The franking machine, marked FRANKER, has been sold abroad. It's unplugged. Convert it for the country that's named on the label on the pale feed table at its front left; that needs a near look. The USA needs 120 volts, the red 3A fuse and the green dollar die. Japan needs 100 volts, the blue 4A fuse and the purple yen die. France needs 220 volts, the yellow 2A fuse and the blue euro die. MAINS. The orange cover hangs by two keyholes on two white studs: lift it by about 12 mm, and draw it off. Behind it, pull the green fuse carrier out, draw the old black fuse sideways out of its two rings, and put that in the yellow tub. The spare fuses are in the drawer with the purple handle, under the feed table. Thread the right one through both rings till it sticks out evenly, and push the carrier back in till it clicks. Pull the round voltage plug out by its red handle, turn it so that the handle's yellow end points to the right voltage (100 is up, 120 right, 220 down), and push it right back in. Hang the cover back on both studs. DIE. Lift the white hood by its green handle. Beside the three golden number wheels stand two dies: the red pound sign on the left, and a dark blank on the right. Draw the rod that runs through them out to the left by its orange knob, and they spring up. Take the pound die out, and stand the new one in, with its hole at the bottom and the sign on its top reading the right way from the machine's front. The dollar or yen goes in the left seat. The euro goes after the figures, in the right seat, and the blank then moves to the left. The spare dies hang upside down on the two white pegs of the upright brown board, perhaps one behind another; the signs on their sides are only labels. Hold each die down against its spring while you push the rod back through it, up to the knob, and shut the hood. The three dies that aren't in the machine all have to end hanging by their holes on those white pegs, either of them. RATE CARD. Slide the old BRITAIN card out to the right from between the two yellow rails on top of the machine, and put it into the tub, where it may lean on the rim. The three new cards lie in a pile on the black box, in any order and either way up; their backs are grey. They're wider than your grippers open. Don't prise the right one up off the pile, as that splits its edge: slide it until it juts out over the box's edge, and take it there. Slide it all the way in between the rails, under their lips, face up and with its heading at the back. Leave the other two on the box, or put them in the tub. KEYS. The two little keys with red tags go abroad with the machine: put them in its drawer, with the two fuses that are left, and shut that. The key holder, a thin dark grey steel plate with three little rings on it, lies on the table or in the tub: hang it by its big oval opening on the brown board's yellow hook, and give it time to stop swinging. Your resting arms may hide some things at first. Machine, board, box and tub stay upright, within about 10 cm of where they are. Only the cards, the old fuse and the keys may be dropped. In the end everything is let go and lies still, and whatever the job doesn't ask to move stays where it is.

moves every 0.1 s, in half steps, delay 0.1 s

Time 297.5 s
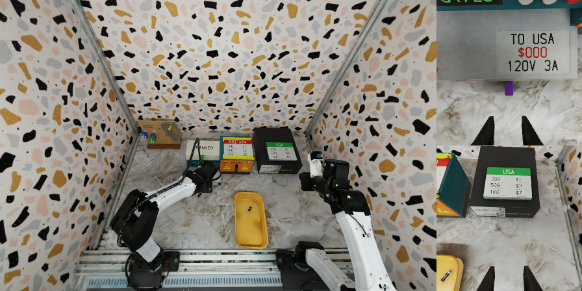C551 R591666342498572570600501502030 L484710352499591542600500502029

hold
hold
L499488513
L500478524504500501500
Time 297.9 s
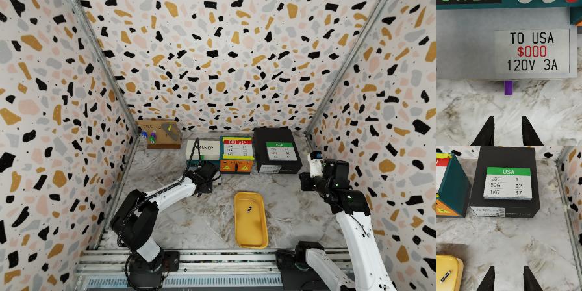C551 R591666342498572570600501502030 L484710351499591542600500502029

L498450554510500501500
L494432577513500501500
L487422594514500505500
L483428599512500508500
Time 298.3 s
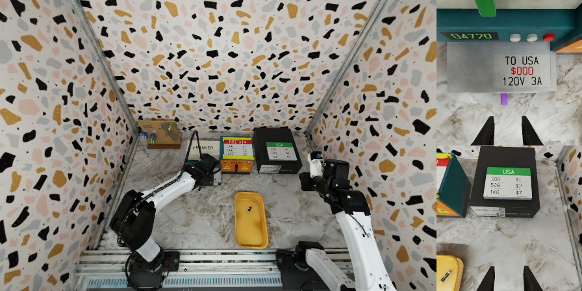C551 R591666342498572570600501502030 L486699359503588548600496503029

L482438593509502511500
L481440592508502512500
L481468561505502512500
L484496534501502511500
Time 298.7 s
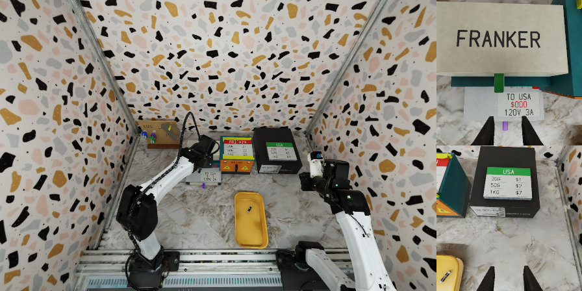C551 R591666342498572570600501502030 L485684375503583556600494503029

L485522508495502512500
L486526507494502510500
L489524509496500510500
L491522511498500509500
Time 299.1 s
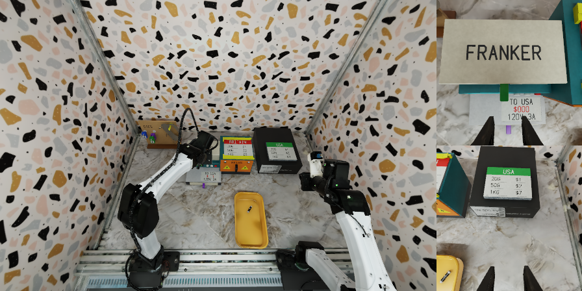C551 R591666342498572570600501502030 L484683376502583556600496502029

L494518510499500507500
L495510509
L498502506
L499498504
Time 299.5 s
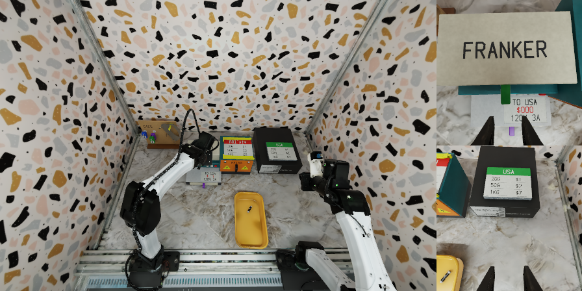C551 R591666342498572570600501502030 L484686377499584554600500502029

L499498504
L502498504
hold
hold
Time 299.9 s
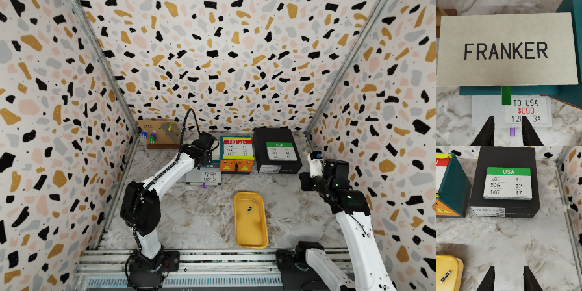C551 R591666342498572570600501502030 L483686377499584555600500502029

hold
hold
hold
hold
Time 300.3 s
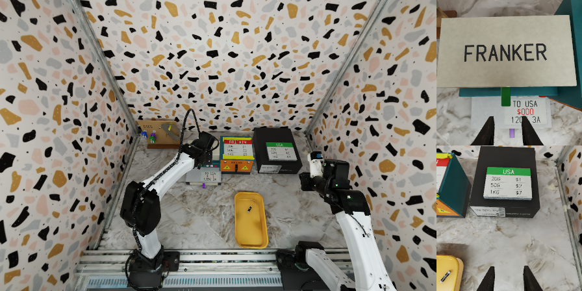C551 R591666342498572570600501502030 L484685378499583556600500502029

L499510504
L498518511
L497536524501500498500
L498552533503500497500
L501554530
L505546525
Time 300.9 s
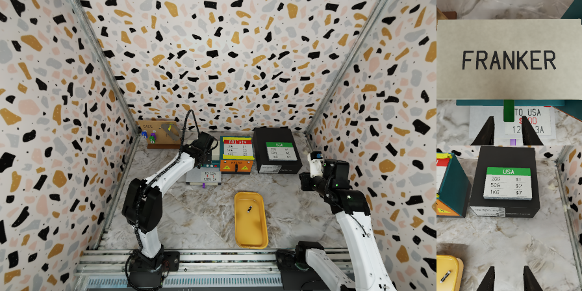C551 R591666342498572570600501502030 L482690381498583556600499504029

L508524515
L509510508501504496500
L507504501500504497495
L507506498498504496495
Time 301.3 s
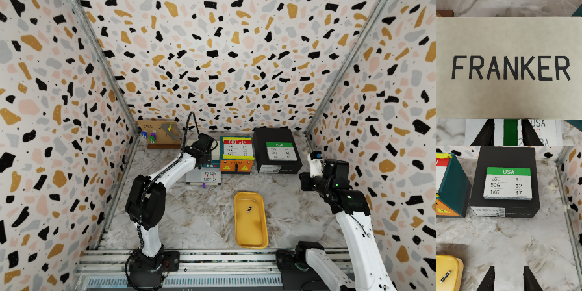C551 R591666342498572570600501502030 L482694384498582557600499504028

L507506498498504496495
L507506498500504497495
L504506498498502499495
L501504498498502499495
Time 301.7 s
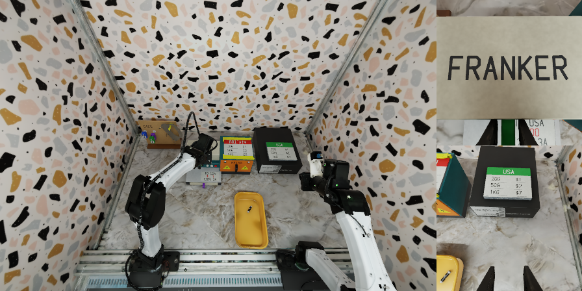C551 R591666342498572570600501502030 L483694384500582557600498503021

L501502498498502499495
L501502498500500500495
L500502497500500500495
L498502499499500502495
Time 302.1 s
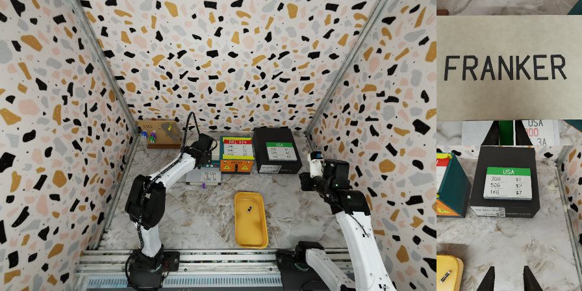C551 R591666342498572570600501502030 L483695384501582557600497502015

L498500499500500500495
L501498498500500500495
L501498498500500500495
L501498498500500500495
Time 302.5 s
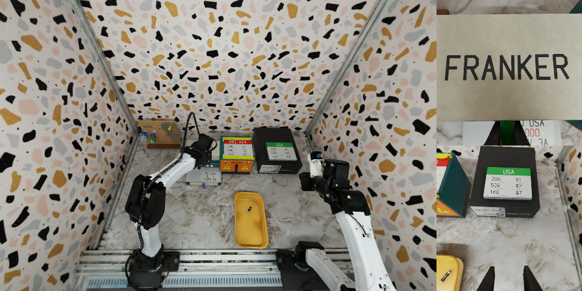C551 R591666342498572570600501502030 L483695384501582557600498502012

L499492502501498498508
L499486504503498500500
L499474510508498499500
L499460513511498499500
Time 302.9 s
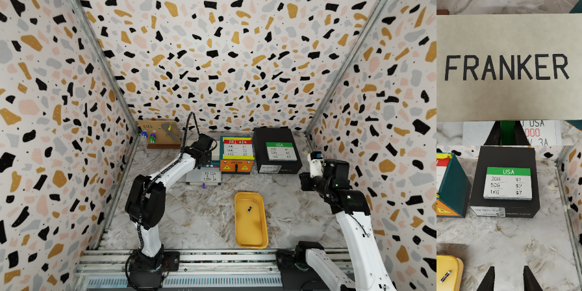C551 R591666342498572570600501502030 L483695384501582557600498502012

L499446523517498499500
L496432531523498498500
L499416544528498498500
L499402555535498499500
L499386574542498497500
L500374591549498498500
L500382588548496497500
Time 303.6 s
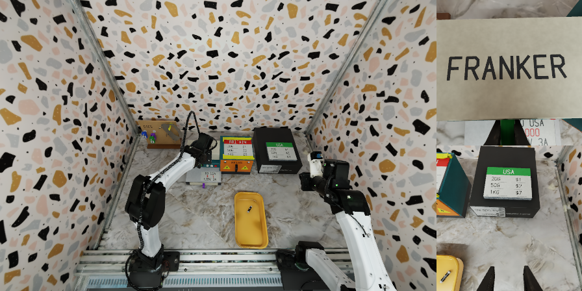C551 R591666342498572570600501502030 L483693385500582558600499501012

L501380605554496496500
L501382620559496496500
L501392615556496496500
L502396632561496494500
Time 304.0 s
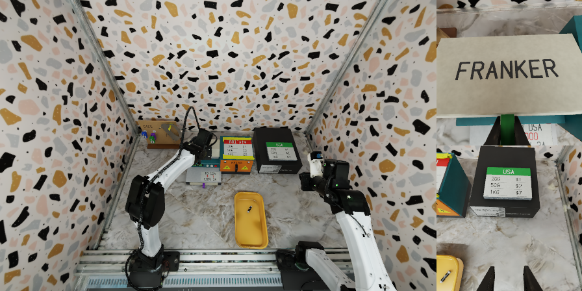C551 R591666342498572570600501502030 L483687388500579562600499500013

L501412620556494493500
L501424623555496495500
L502450608547498498500
L501460605542498497500
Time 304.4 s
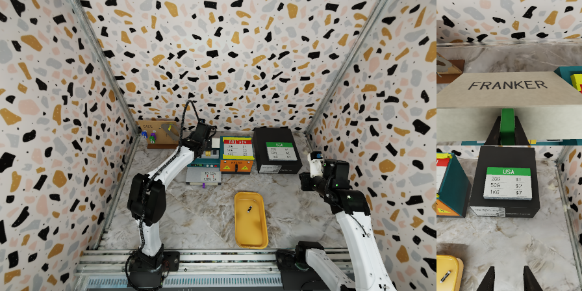C551 R591666342498572570600501502030 L483678400501566575600498501012

L501470596537498498500
L502480568524498497500
L502486552518500497500
L502488544515500498500
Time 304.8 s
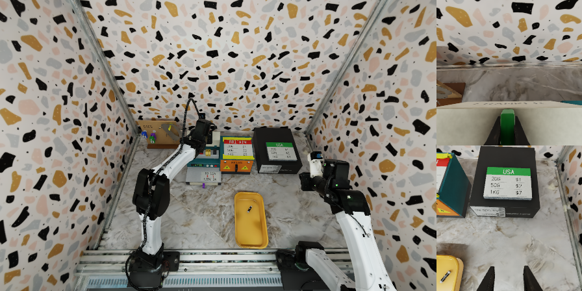C551 R591666342498572570600501502030 L483676411500555584600498502012

L502490544517500496500
L502490544517500496500
L501492541515500498500
L501492538514500496500
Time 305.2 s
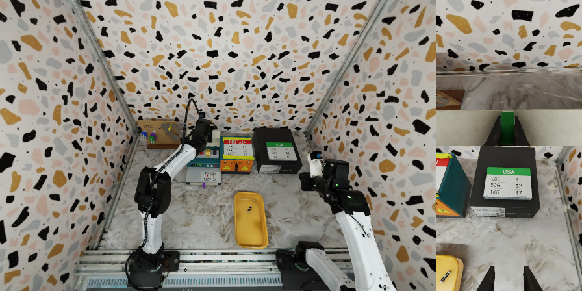C551 R591666342498572570600501502030 L483676415500551586600498501012

L501492538514500496500
L501490533511500496500
L500490527508500497500
L500488521508500497500
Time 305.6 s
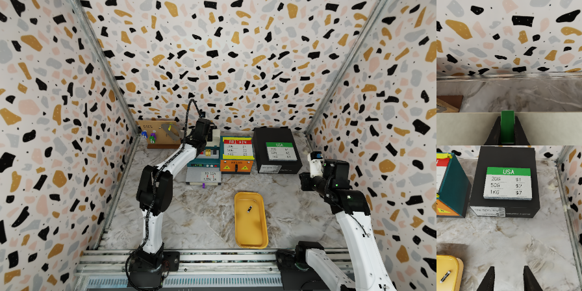C551 R591666342498572570600501502030 L483677418500548588600498501012

L500488518508500497500
L501488517508500497500
L501488517508500497500
L501488517505500497500
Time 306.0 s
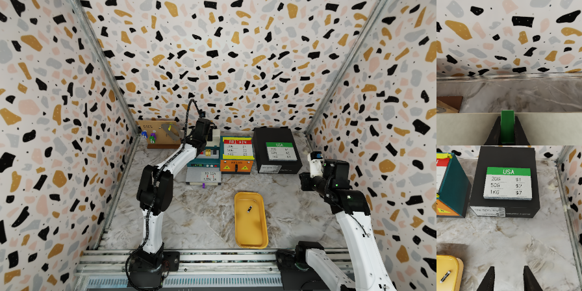C551 R591666342498572570600501502030 L483677418500548588600498501012

L501488511505500497500
L502486507
L500484503
L502486501
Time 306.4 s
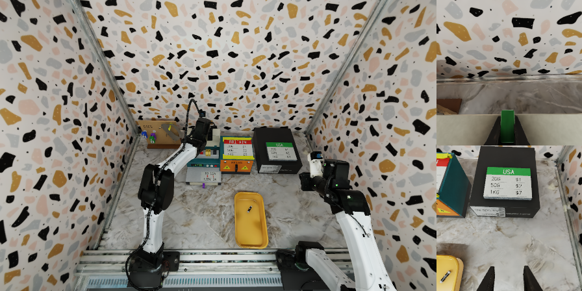C551 R591666342498572570600501502030 L483677420500547588600497501012

L500486503
L502486501
L500486503
L500486503
L500486503
L500486503
L500486503
L500486503
L502488501
L500488503504500498522
L500488503504500498522
L500498497500500500513
L503520487490500505500
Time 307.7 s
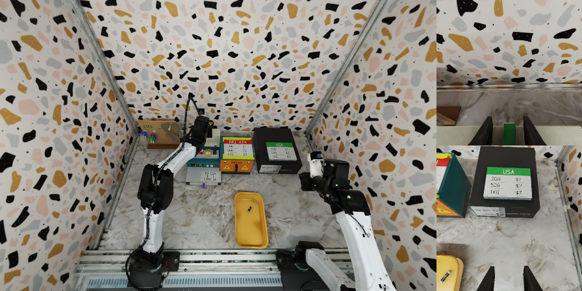C551 R591666342498572570600501502030 L483673422501541591600494501033

L502530483488500505500
L500530484488500505500
L497520470489500506500
L497508455490500505500
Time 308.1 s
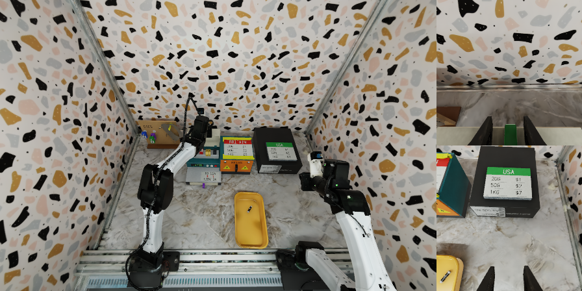C551 R591666342498572570600501502030 L483673422501542591600494502033

L494492431491502508500
L494464413493506508500
L497456431499504504500
L491470444495512512500
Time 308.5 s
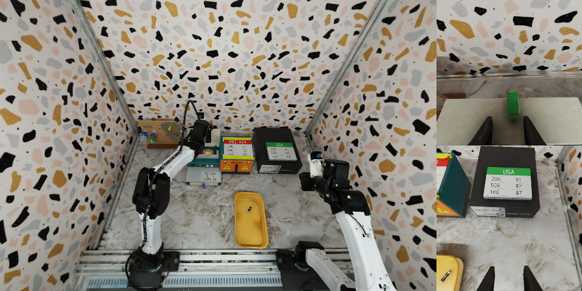C551 R591666342498572570600501502030 L482674413501547588600497500033

L484500454486520522500
L480532450475530534500
L477538448471536539500
L472534449471540539500
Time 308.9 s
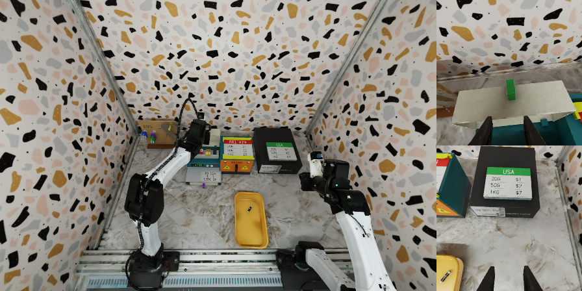C551 R591666342498572570600501502030 L481671407506551586600504491033

L472528449471542536500
L478528452471546533500
L483526453472548532500
L486518458475552529500
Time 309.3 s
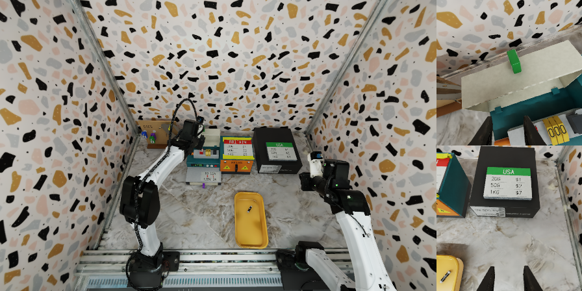C551 R591666342498572570600501502030 L475676401511564576595517472033

L486510461478554526500
L488512463479556521500
L489520464477556520500
L492530464476558516500
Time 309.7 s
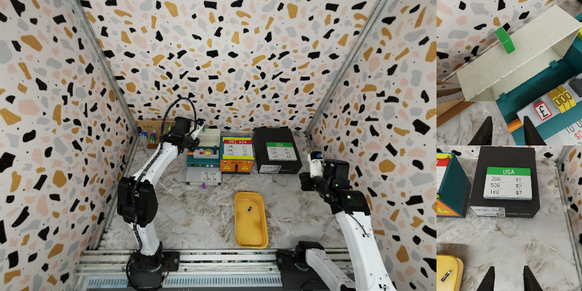C551 R591666342498572570600501502030 L471676397519572566584523451033

L494540468474560515500
L494552468472562510500
L494558468472564508500
L495556466475564502500
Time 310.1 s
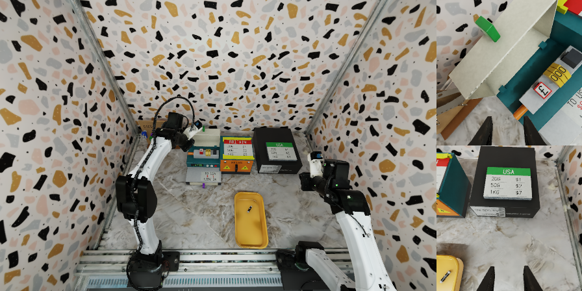C551 R591666342498572570600501502030 L467677395529579555568523430033

L496550465476566497500
L498548466481566491500
L501546466482564487500
L502548467486564480500
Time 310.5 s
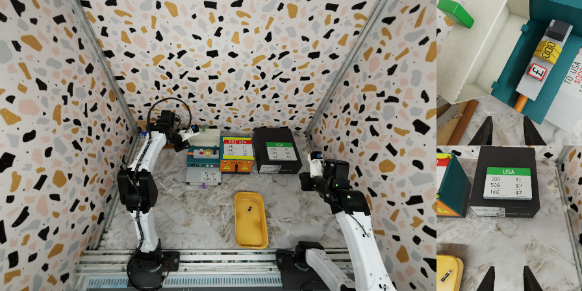C551 R591666342498572570600501502030 L463681395542582540546519413033

L504544471487562475500
L504542477491558471500
L507536480494552468500
L511530478492544469500
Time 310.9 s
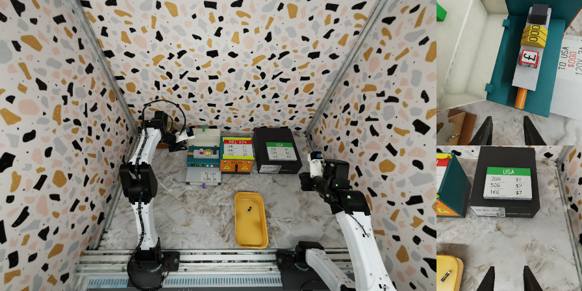C551 R591666342498572570600501502030 L459686396556579527524515404033

L516524479494536471500
L516518479492530472500
L514518481492526472500
L514520483492526472500
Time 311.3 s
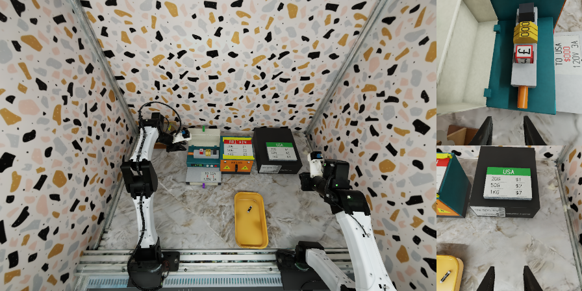C551 R591666342498572570600501502030 L458689397566573520511517402033

L509522484490522472500
L511520478487516478500
L514516472485512481500
L516510469485508484500
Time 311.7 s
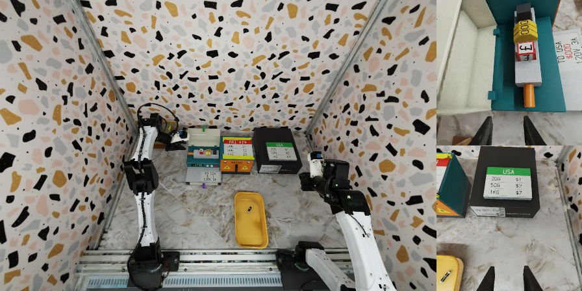C551 R591666342498572570600501502030 L457691399572568516504520402033

L514510475485506484500
L514510478483504486500
L514512478483504486500
L511512481485502490500
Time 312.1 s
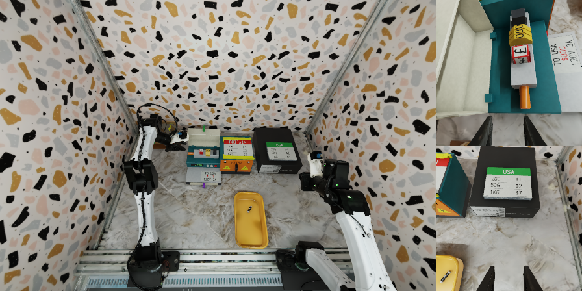C551 R591666342498572570600501502030 L458690398574566514502519402033

L508510485488502492500
L505504491493500496500
L502504494
hold
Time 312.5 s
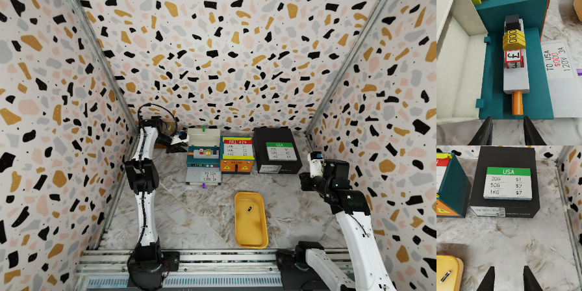C551 R591666342498572570600501502030 L459691396577564510502513401033

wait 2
L504508498
L511514496
L522522496503500500500
L533514499508500499500
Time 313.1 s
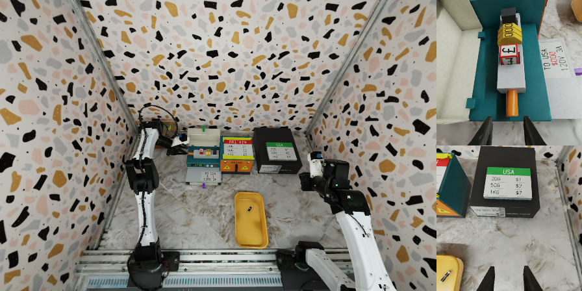C551 R591666342498572570600501502030 L459697395577563507502508400033

L534496503516500500500
L532478512521500500500
L521482516521500503500
L511488515517500502500
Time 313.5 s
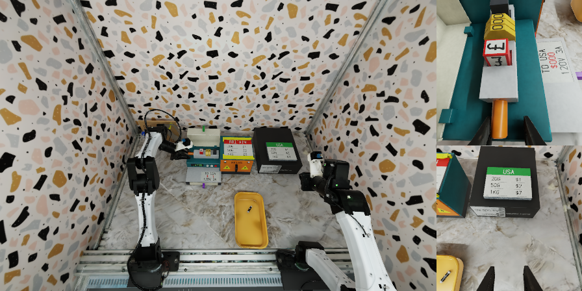C551 R591666342498572570600501502030 L464702393578562506502507400033

L504490514514500505500
L504490511513500506500
L502490510510500506495
L501490508509500508495
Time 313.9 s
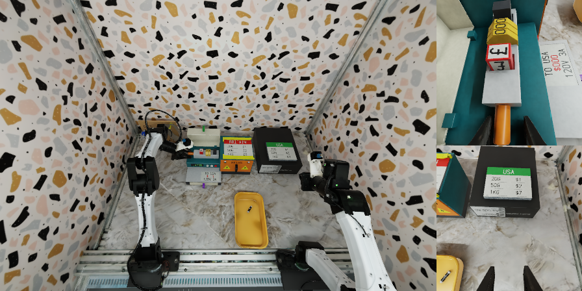C551 R591666342498572570600501502030 L465702393579560508503509400032

L501490508511500509492
L500490506509500508492
L500490506509500508492
L499490504508500507492
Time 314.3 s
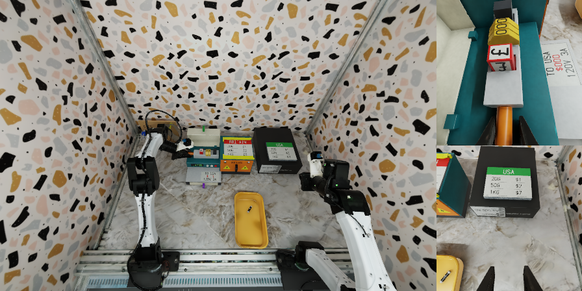C551 R591666342498572570600501502030 L465702394579561509503510401022

L497490503505500504492
L499490502503500503492
L498490499500500500493
L498490499500500500495
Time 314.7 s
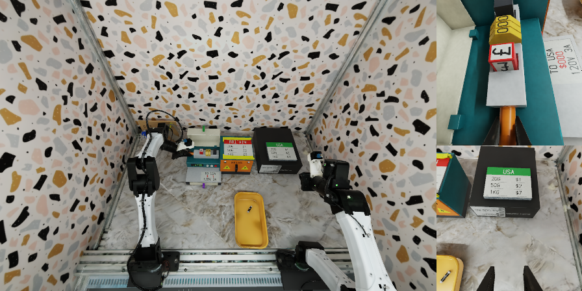C551 R591666342498572570600501502030 L465702395577563510502513401014

L500490500500500500495
L490490499502498501506
L482490500503498503500
L462492501506498505500
